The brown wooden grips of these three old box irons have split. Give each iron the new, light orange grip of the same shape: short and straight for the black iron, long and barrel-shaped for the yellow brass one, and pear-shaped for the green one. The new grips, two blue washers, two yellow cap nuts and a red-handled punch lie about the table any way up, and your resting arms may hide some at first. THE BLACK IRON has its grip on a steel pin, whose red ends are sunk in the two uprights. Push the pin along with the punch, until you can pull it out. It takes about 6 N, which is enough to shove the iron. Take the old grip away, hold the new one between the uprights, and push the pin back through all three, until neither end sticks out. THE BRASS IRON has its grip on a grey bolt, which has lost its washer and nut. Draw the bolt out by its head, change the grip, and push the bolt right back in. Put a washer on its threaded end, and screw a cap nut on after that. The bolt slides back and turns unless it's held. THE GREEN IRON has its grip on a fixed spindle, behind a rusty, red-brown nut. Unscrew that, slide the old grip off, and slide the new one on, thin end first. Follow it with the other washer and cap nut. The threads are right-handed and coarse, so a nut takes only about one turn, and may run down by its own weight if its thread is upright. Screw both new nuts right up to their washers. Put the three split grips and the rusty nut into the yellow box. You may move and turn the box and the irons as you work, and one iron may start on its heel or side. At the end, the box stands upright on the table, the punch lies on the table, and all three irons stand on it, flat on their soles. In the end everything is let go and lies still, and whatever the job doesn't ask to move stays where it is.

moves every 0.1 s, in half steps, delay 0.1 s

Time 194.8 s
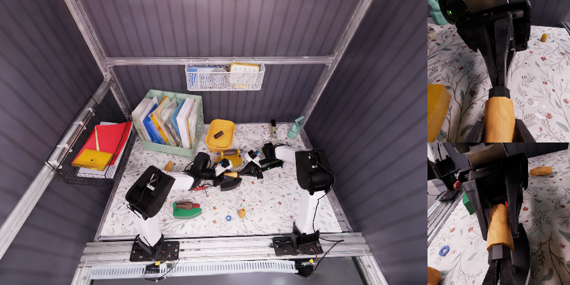C551 R536693354407530478484524596000 L525692350592536515517496402028

R502508501
R501506502
R501504502
R501504502
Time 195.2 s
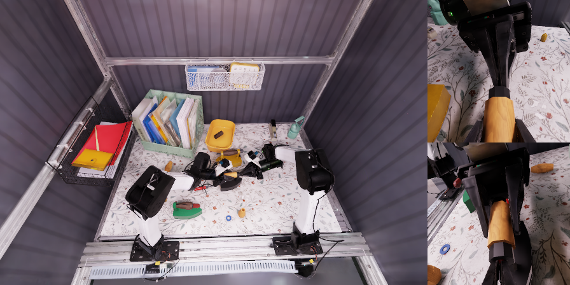C551 R536694353408531477485524596000 L525692350592536515517497402028

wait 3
L507494496501502498490
R499502504 L514486494504506495490
R498502501 L521476492509508492490
R496500501 L525466493512508489490
R490496497501498502500 L532456491515510486490
R485492493501498504500 L538446491520514483490
R478486489500496508500 L545440489522514482490
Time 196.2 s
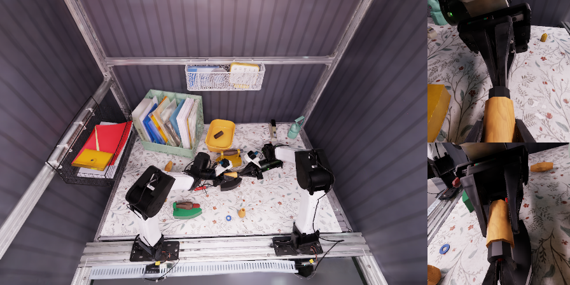C551 R536695353408532477485525596000 L525692350592536515517497402028

R471482485501494511500 L550434488523516480490
R464478481502490515500 L550434488523516480490
R457474476501488517500 L550434488523516480490
R454470473499488518500 L550434488523516480490
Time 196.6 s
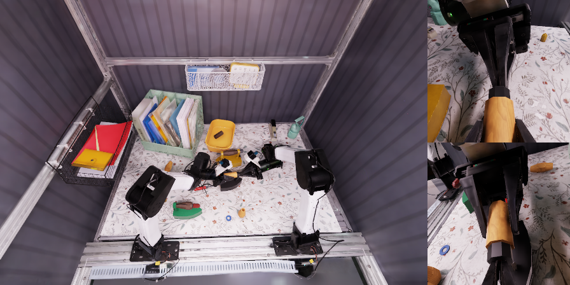C551 R536695353408531477485525596000 L525692350592536515517497402028

R449468470499486518500 L550434488523516480490
R449468470499486518500 L550434488523516480490
R449468470499486518500 L550434488523516480490
R449468470499486518500 L550434488523516480490
R449468470499486518500 L550434488523516480490
R454472473499488516500 L545436491522514482490
R459474475500488515500 L542442494520514483490
R467480479501490511500 L535448494517512484490
R475486486500492508500 L531456495514510488490
R484490491501496504500 L524464497512508489490
R491496495502496501500 L520472498509506492490
R493496496 L520472498509506492490
R499496496 L515478498506504494490
R506498495501498498500 L511484499506504495490
R511498497 L509488499503502497490
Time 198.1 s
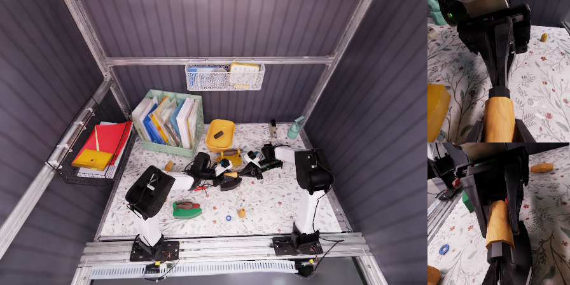C551 R536695353408531477484524596000 L525692350592536515517496402028

R515498498 L504492499
R518492503 L502498501500500500490
R517480512503504505500 L499500502
R514472517504506507500 L498500501
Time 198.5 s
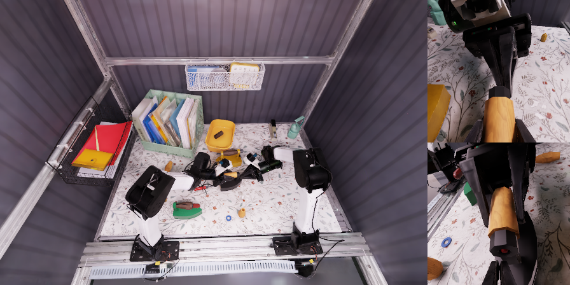C551 R537698351410534474483527595000 L525692350592536515517496402028

R513468519506506508500 L498502501498500499490
R511468518504506507500
R509468517504506507500
R507468519503506509500
